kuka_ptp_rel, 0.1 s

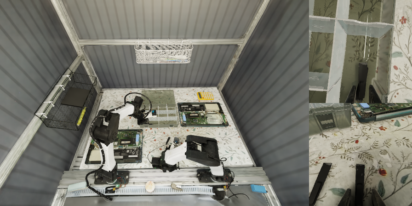R joints 79 116 52 -47 58 111, 181 -93 15, 79 -34 -51, -37 -93 4, 27. L joints -20 113 76 -40 25 62, 356 100 46, 3 -47 -88, -100 -9 1, 17. Camera -133 43 876, 63 0 -78, -1 -100 -1

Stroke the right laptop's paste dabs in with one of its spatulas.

R: PTP_REL {A1 -0.07, A2 0.09, A3 0.08, A4 -0.03, A5 -0.14, A6 0.02}
R: GRIP(27.6)
L: PTP_REL {A1 -0.08, A2 -0.72, A3 -0.03, A4 0.07, A5 -0.02, A6 -0.08}
L: GRIP(17.2)
